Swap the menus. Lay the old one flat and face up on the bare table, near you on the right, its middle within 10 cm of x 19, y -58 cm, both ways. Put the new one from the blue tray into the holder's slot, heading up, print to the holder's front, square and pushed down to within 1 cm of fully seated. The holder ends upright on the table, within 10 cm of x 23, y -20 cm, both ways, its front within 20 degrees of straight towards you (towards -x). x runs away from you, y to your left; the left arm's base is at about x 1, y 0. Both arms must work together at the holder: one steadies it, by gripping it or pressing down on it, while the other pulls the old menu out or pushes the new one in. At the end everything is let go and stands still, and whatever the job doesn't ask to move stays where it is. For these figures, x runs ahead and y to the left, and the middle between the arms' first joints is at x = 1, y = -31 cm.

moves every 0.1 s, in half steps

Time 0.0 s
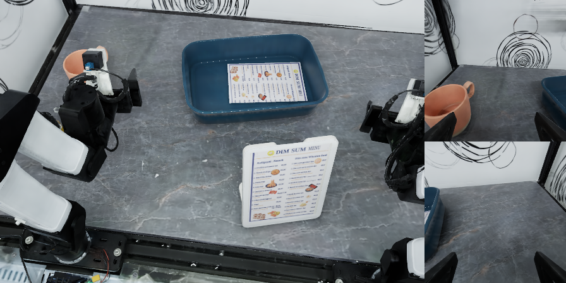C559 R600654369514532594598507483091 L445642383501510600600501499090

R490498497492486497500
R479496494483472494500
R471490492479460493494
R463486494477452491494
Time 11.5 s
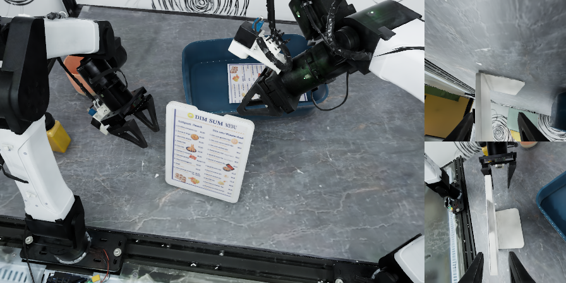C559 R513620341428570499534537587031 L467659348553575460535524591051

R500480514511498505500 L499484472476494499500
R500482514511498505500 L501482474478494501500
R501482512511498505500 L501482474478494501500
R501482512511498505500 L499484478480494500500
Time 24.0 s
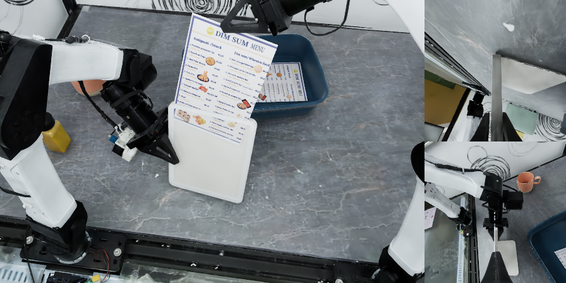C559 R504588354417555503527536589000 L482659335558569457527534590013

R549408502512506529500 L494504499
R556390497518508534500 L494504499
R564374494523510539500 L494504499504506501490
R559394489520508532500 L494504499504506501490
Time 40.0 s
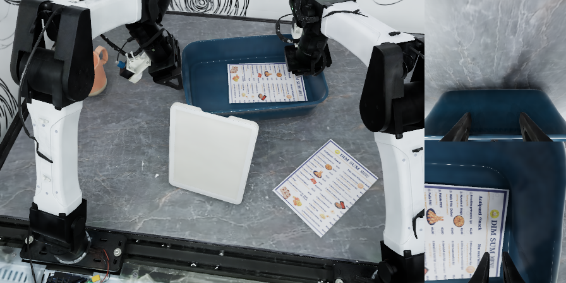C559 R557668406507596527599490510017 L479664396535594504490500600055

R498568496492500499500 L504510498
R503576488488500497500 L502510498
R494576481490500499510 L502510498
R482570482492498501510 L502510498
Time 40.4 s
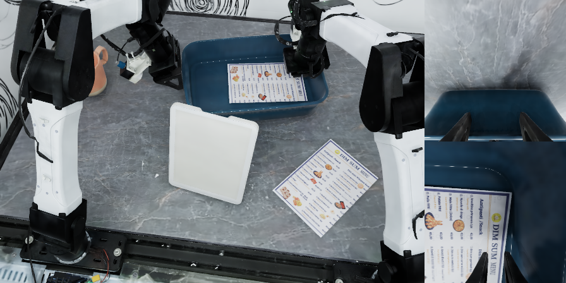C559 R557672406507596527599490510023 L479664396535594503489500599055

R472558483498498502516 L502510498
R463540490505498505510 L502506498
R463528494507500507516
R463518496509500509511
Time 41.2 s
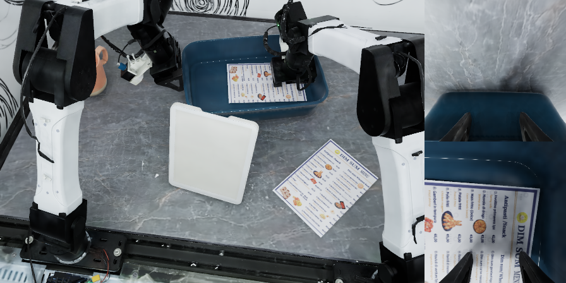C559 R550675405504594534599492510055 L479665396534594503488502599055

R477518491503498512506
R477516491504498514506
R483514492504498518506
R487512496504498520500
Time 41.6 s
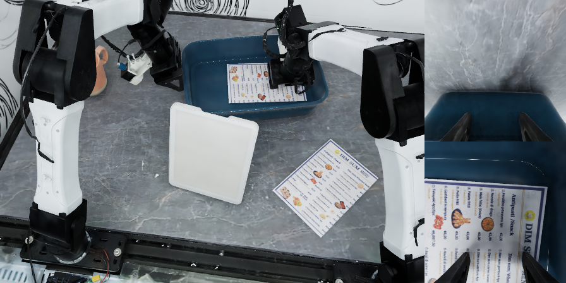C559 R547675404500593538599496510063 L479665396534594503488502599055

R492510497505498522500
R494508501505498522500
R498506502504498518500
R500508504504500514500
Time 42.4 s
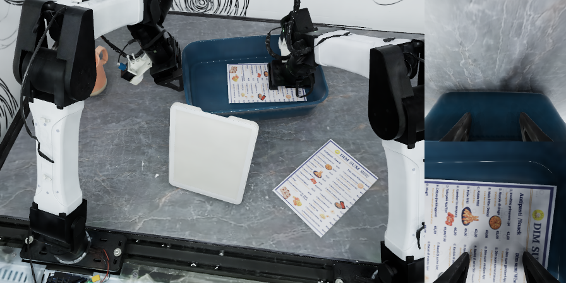C559 R546675403490591541599505511063 L479665396534594503488502599055

R502510500
R502510500
R502512498
R502510498
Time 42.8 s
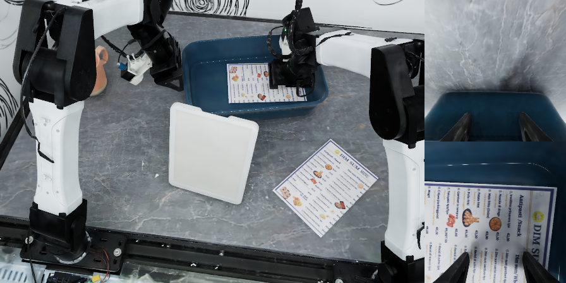C559 R546675404489590541599507511063 L479665396534594503488502599055

R501510496
R501510496
R501510496
R502508500500502498500
R504506503502504498500
R507494511508508499500
R508480519514512500500
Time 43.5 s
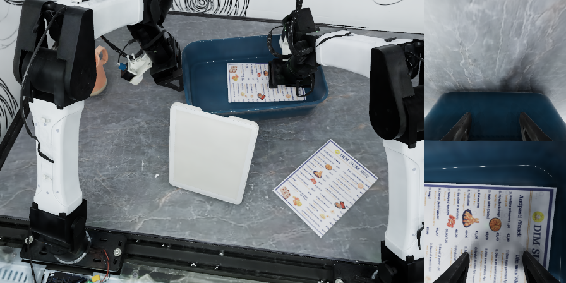C559 R546675404488590543599508510063 L479665396534594503488502599055

R513472525522518499500
R520462528528522499500
R528462529532526496500
R532462530534528496500
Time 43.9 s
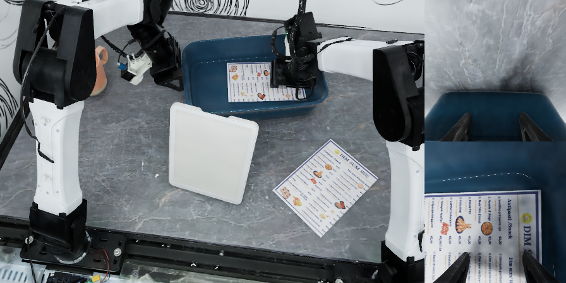C559 R547675406492586550600508503063 L479665396534594503488502599055

R532464530536528496500
R532464528536528496500
R529474523530524496500
R524484515524520495500
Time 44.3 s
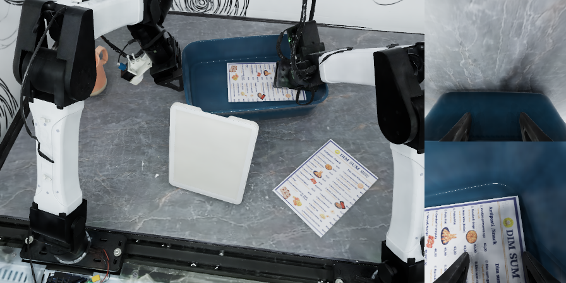C559 R552675408500579561599507492063 L479665396534594503488502599055

R516490512516514496500
R511496507509510495500
R508502501505506495500
R508512499503506496500
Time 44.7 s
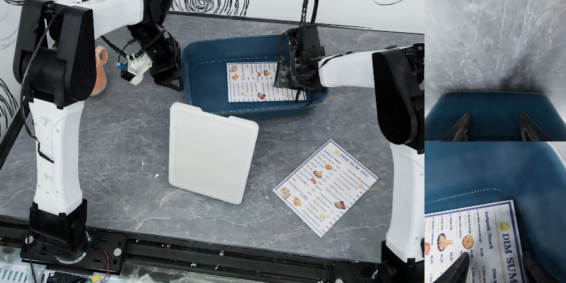C559 R553675409501576565599508489063 L479665396534594503488502599055

R506512497501506496500
R503512496500504496500
R495510495
R487510496496500497500
R483510494496498499500
R477510495494496499500
R473510495494496499500
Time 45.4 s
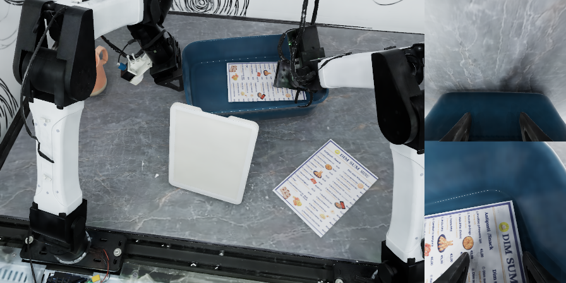C559 R552675409501576565599508489063 L479665396534594503488502599055

R467508496494494501500
R469510498494494501500
R470510500494494501500
R470508500494494501500
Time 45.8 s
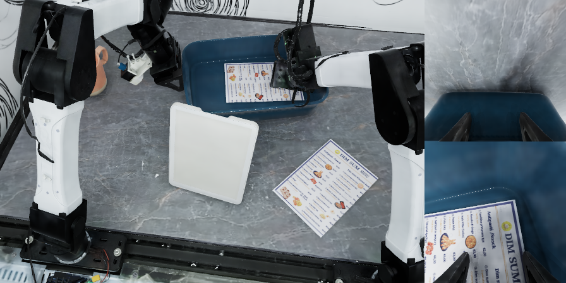C559 R550675409500577564599508490063 L479665396534594503488502599055

R470508500494494501500
R476508499496494500500
R480508500
R486508502
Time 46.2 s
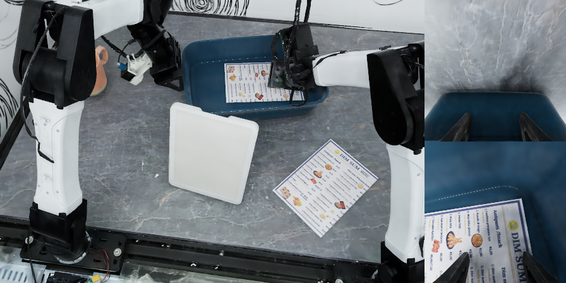C559 R548675408499577564599508491063 L479665396534594503488502599055

R486508500
R486508502
R488508499
R490508499
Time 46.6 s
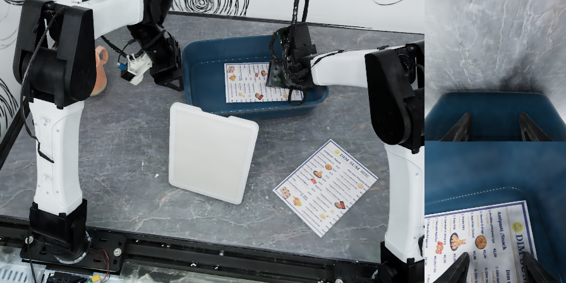C559 R547675409498577564599509492063 L479665396534594503488502599055

R496508497
R500508496
R500508496
R501508496
R501508496
R500508496
R501506496
R501506496
R501506496
R501506496
R500506496
R504518479488498497500
R508532463479498496500
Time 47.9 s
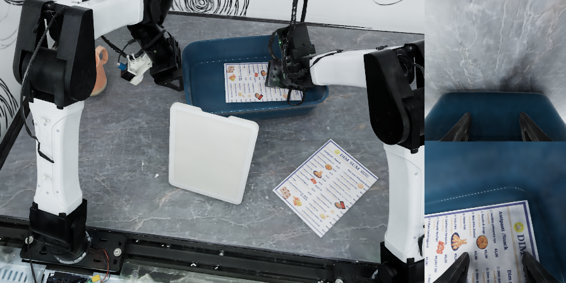C559 R547675409498577564599508493063 L479665396534594503488502599055

R508516469475498497500
R507498475472498499500
R520496481470500502500
R533494492472502501500
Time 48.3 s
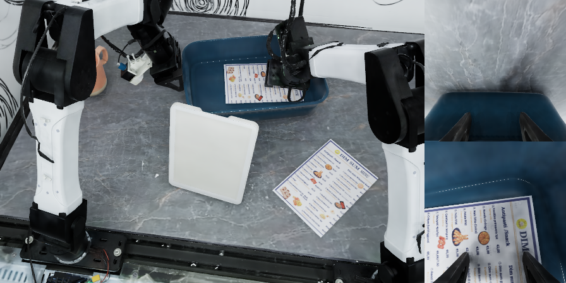C559 R546675407497584555600507494063 L479665396534594503488502599055

R539490503480504504500
R542488515488508503500
R539486519496508502500
R533486520500506500500
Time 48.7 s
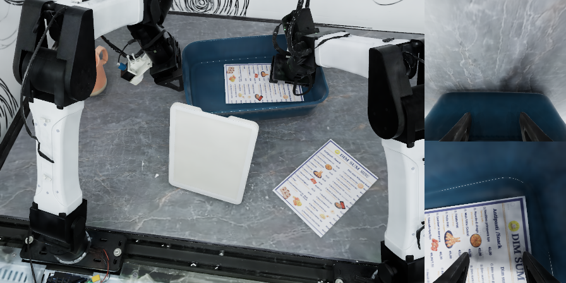C559 R549675408495588548599509492063 L479665396534594503488502599055

R526490517
R524496515504506500500
R524502513504504500500
R524506511
R526508511502506498500
R526508511502506498500
R525508509502506498500
R525508509
R525508509
R525508509
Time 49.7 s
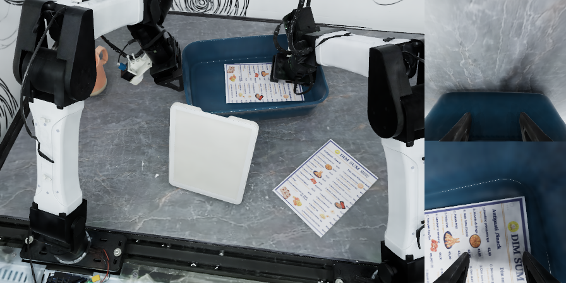C559 R549675409495588548599510492063 L479665396534594503488502599055

R523508507
R521508506
R519508504
R514508500
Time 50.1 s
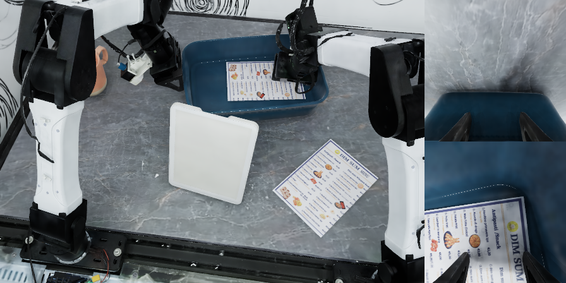C559 R550675410496587549599510491063 L479665396534594503488502599055

R512508497
R512508497
R512508497
R510508497
R510508497
R509508495
R509508495
R509508495
R507508495
R507508495
R507508495
R507508495
R505512493
R503514494
R501516494
R497518494498500498500
R487518494498498500500
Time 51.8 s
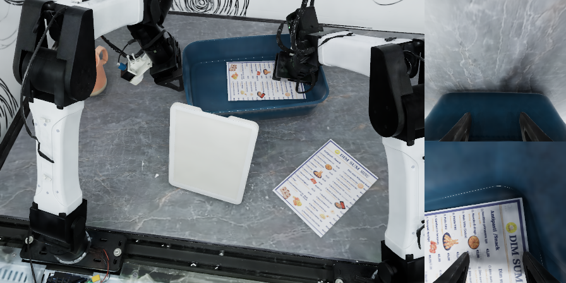C559 R551675411496587550599510490063 L479665396534594503488502599055

R479518493498496500500
R469518490496494502500
R458518489497492504500
R450516490497490504500
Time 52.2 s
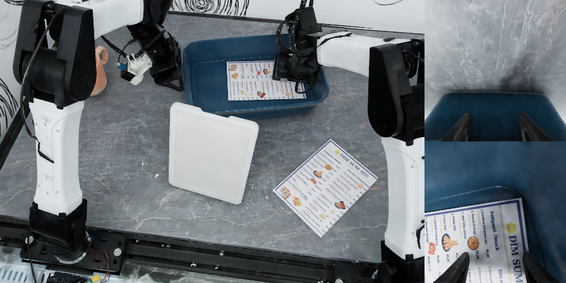C559 R551675411497586551599509490063 L479665396534594503488502599055

R444516491497488506500
R450516490495488507500
R444516487495488509500
R438516485495486511500
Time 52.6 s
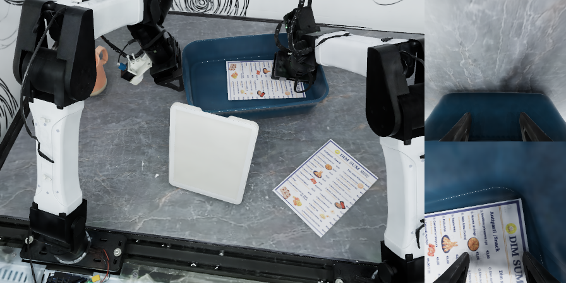C559 R551675412498586551599508490063 L479665396534594503488502599055

R434516484493484511500
R429514482494484513500
R423514481494482513500
R421514478494482515500
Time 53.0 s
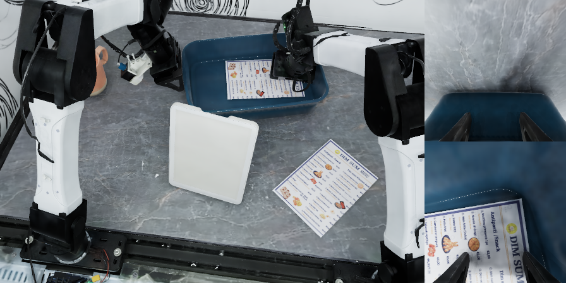C559 R550675413499586552599507490064 L479665396534594503488502599055

R423516477494482515500
R425514477494482515500
R427514477492482515500
R429516477492484513500
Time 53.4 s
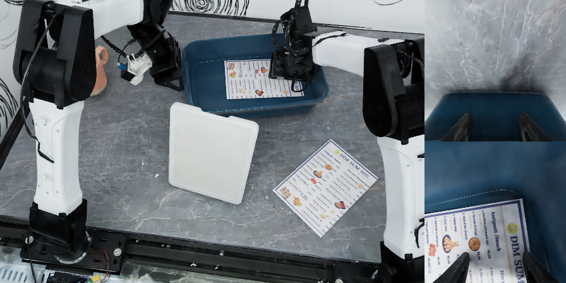C559 R549675413498585552599508491064 L479665396534594503488502599055

R429516477492484513500
R430516474492484513500
R432516474492484513500
R432516474492484513500
R432516474492484513500
R432516474492484513500
R432516474492484513500
R432516474492484513500
R432516474492484513500
R432516474492484513500
R432516474492484513500
R432516474492484513500
R500500500500500500500
hold
R496500499
R490502497
R490488497
R490474499
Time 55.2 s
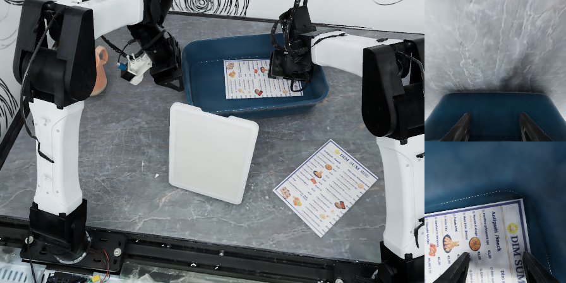C559 R549675413498585552599507491064 L479665396534594503488502599055

R499472508504502501500
R504472518508506501500
R506470519510506501500
R507474523512508501500
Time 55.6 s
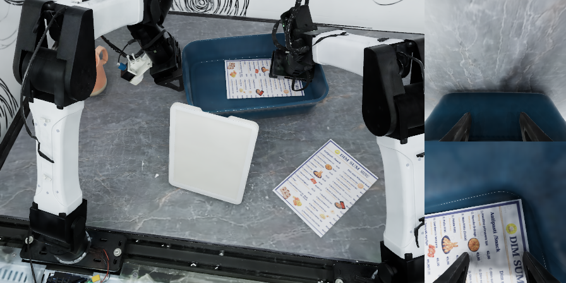C559 R550675414499586552599507490064 L479665396534594503488502599055

R507476525512510501500
R508480529514510500500
R505484526512508501500
R503490522510506503500
